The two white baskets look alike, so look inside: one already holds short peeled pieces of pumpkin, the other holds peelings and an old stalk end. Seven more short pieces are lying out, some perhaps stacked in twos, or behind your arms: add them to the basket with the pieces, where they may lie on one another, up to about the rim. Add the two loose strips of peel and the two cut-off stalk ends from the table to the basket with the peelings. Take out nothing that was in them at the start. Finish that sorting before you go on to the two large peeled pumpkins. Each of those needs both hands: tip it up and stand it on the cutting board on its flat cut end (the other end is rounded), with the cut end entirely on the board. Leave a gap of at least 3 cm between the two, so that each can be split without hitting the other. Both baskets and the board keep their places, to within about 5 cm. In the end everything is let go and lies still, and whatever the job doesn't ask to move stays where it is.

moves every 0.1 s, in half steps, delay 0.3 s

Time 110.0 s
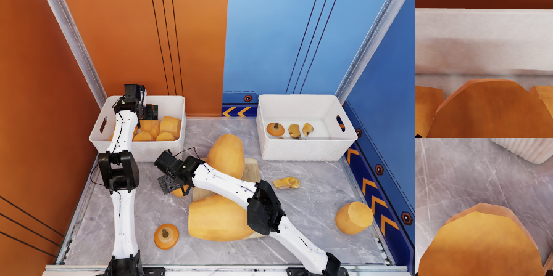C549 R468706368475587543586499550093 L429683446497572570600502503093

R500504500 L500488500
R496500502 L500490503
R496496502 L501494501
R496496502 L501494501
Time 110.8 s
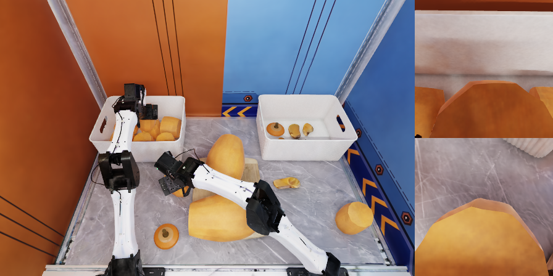C549 R469708367477588542586499550093 L429682446496571570600502503093

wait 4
R504464496501500501500 L500468494506500500500
R508432491503500506500 L500434489511500500500
R512388487506500508500 L501390479518498501500
R518350484507502512500 L500348467524496501500
R514352485509502514500 L499356472523494502500
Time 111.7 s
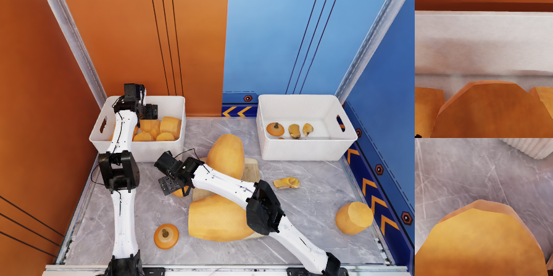C549 R469707368476587542586499550093 L429682447497571570600502503093

R532354481509506514500 L508382453514488500500
R556378473505508510500 L519428436503484497500
R570400469502512504500 L526460423493480493500
R580414471499514501500 L534466420491478495500
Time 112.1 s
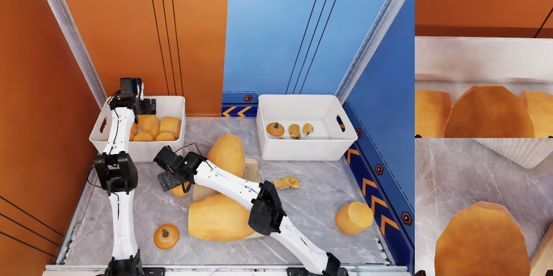C549 R469696367474586544586500551093 L429669444496566575600502504093

R584422472499516501500 L541462418493478493500
R594432470497516500500 L544468409490478493500
R574444476497514500500 L529468428496482496500
R576444483499516501500 L525472427496482496500
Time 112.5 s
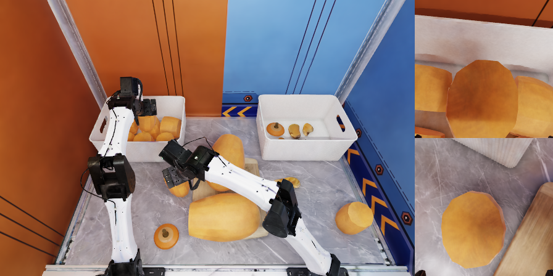C549 R477684362474586544588502548093 L432666434493571571599499512093

R583450485499518501500 L527480421493480496500
R603454478496518499500 L534486408490478496500
R582452483499516501500 L529482425494484497500
R582452486499516504500 L527482424496482496500
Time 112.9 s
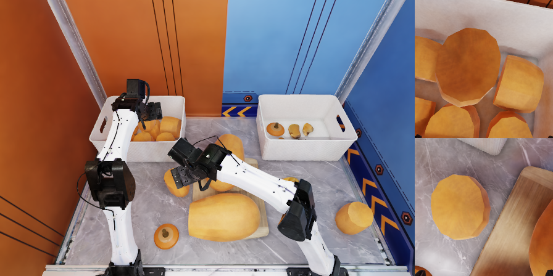C549 R485678359476587544589502545093 L438664425491574567598496518093

R587462483497516503500 L526486420496480496500
R603472478494518500500 L528494406493478496500
R580470485497514503500 L523490423494482497500
R579470483496514504500 L526490423496482499500
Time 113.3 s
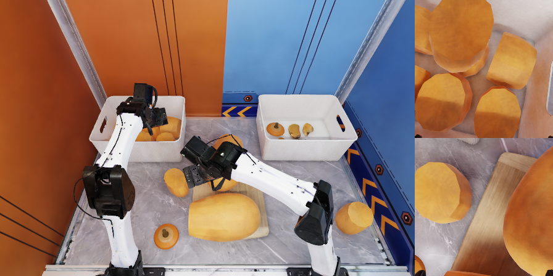C549 R498675356481588543592501539093 L444665414489578561596494526093

R584478480495514506500 L523496420496480499500
R600488476492516503500 L527508404490478499500
R577484479495514506500 L519502424494482500500
R574480479496514507500 L519504427494482500500
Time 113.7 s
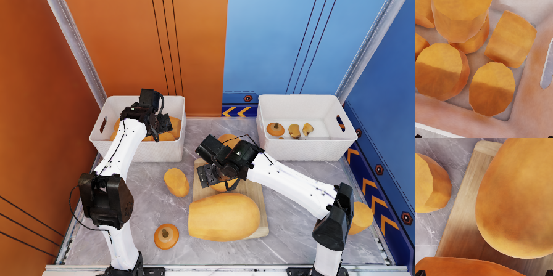C549 R509673354484589542594501533093 L449665404487581557594492533093

R579488478495514506500 L517514423493480502500
R597496476492516506500 L521526410492478503500
R576490481495514506500 L516516427494482503500
R573490478495514506500 L513518430494482503500
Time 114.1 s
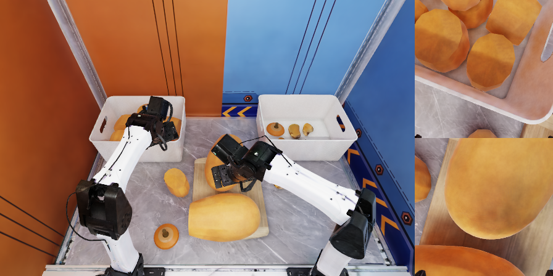C549 R520672353486590541596502528093 L454667395486584553592491538093

R576496475495512506500 L512520432496480504500
R594506470493514504500 L516534419492480506500
R576498478496512504500 L512524432495484506500
R571494476497512506500 L509526435495486506500
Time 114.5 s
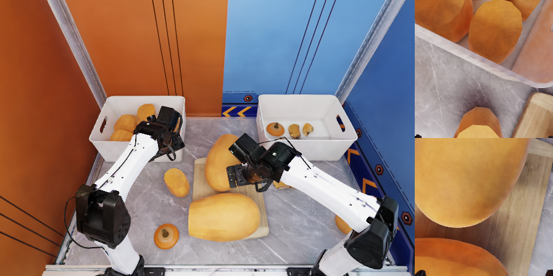C549 R533673351489592539598503520093 L459673385483587547589493546093

R574500474496510504500 L509528435493486507500
R590510469494512503500 L513538425490488510500
R573504475497510503500 L509528437492490509500
R570504472497510503500 L501524443495490509500
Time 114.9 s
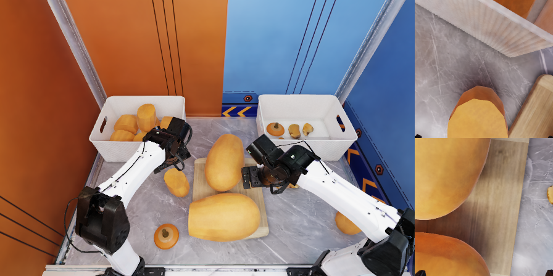C549 R544674349491592537599505512093 L464679376480589541586495551093

R574508471497510503500 L496520449496490510500
R588514467496514502500 L497524445496490510500
R567506472499510501500 L496516452496494510500
R564506470499508501500 L489504465499494510500
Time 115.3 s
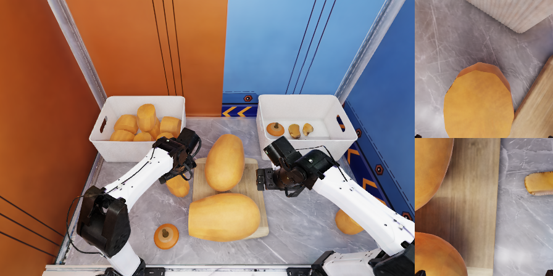C549 R556675347493593537600506504093 L469685369478591536585499553093

R571512468499510501500 L481494477500494508500
R587520463497514500500 L478492479502496510500
R561512470500510500500 L478492479500498508500
R557510468500508500500 L480492481502498510500
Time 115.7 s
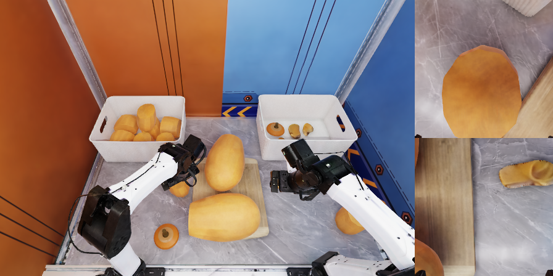C549 R568676345495593537600506496093 L471689365477591533583501555093

R563514468500510500500 L482494484502498507500
R580520465500516500500 L487496488
R581518463504516498500 L493500493
R578518464507516498500
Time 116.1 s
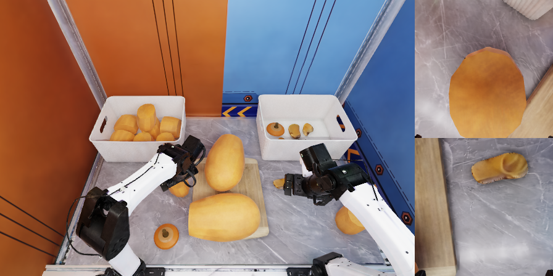C549 R579678343499593537599506488093 L470688364475591534582501557093

R568518468507514498500
R568518471510514495500
R570518472511516494500
R561516475511514494500
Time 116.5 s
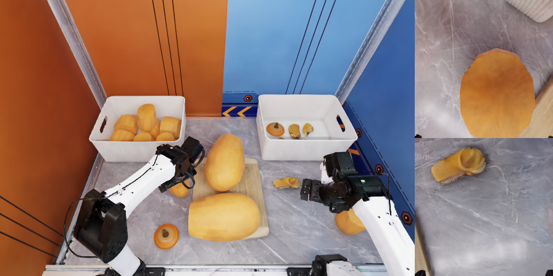C549 R594681338506592538596504474093 L468688363473590534582503557093

R563516474514516494500
R564518472517516491500
R557518474515516492500
R549518474514514491500
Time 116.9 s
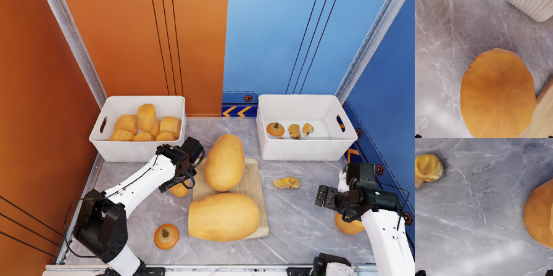C549 R606684334514591539592502462093 L468688363473590534582503557093

R539518479514512491500
R536520479512512493500
R531516482512510493500
R518508492511506494500
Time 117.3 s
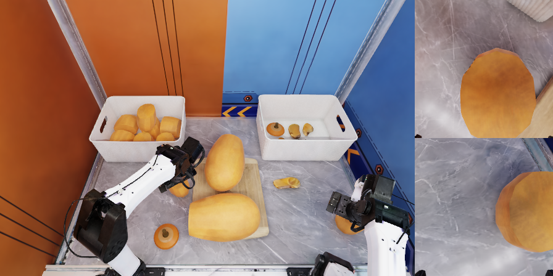C549 R617687329523588541587501450093 L468688363473590534582503557093

R513508495511504494500
R510508495510504495500
R512510493508506497500
R511510494508504497500
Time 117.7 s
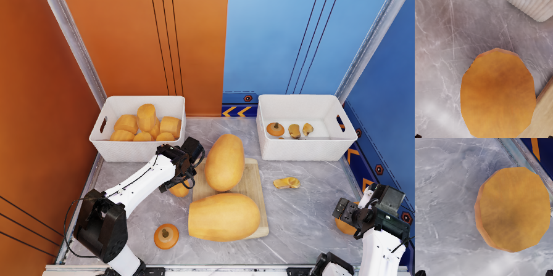C549 R622690326530585543583499444093 L468688363473590534582503557093

R511510494508504497500
R508510494510504495500
R507508496510504495500
R503504500508500497500
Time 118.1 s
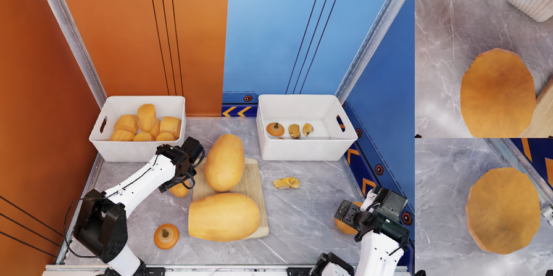C549 R625691324533584543580499440093 L468688363473590534582503557093

R501500501507500498500
R497500503507498498500
R497502503
R496502502
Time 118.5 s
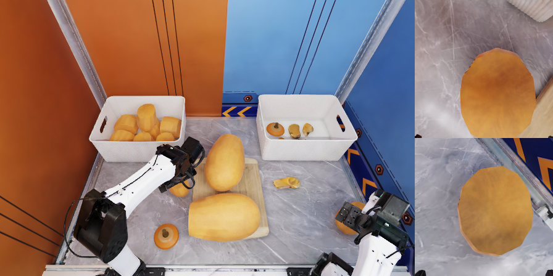C549 R626692323535583543579498438093 L468688363473590534582503557093

R496502502
R496502502
hold
hold
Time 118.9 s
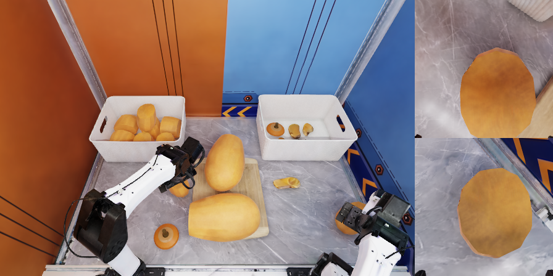C549 R626692323535582544579499439093 L468688363473590534582503557093

hold
hold
hold
R514506508501506499500 L510512504500502500500
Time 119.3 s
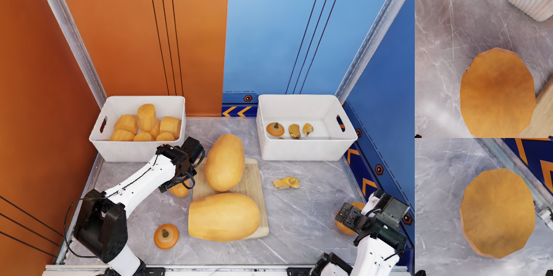C549 R626692324535582546579500439093 L468688363473590534582503557093

R529510516503510497500 L519522506501504499500
R535526522503510497500 L520532508
R535540524501510499500 L516540512
R533540520501508499500 L513540515500502500500
R533534520503508497500 L512540517500504500500
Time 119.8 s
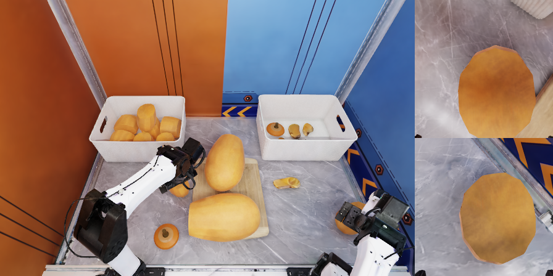C549 R627693325536581546579500439093 L469689362474590534583503556093

R531532526501506496500 L505544521
R526534530 L498546523500502500500
R521526525 L498538523
R518522522503502497500 L494540524
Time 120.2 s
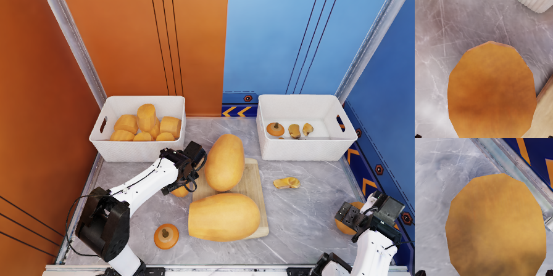C549 R631701328535582544578501437093 L470693363474590535583502555093

R513518521 L491538524
R512516519 L491540522
R509514517 L494536519497500503500
R505508513 L495530517
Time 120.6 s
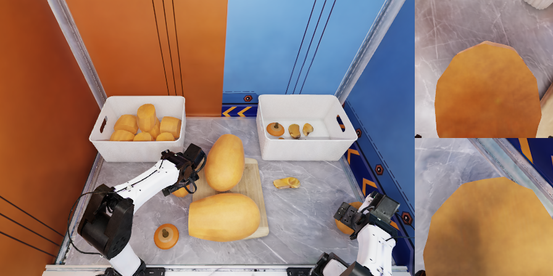C549 R633708330536583542577499436093 L470698364475590535584502554093

R502502510 L495530517
R500500506 L491530516
R499502504 L489532515
R497502503 L491532513
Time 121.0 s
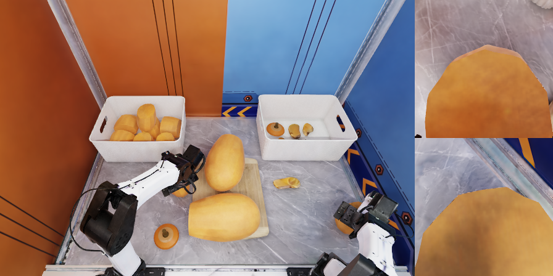C549 R635710332537583543577499436093 L469701366475590535584502554093

R497504503 L492528512
R496502502 L492524509
R497502500 L492520506
L492518506
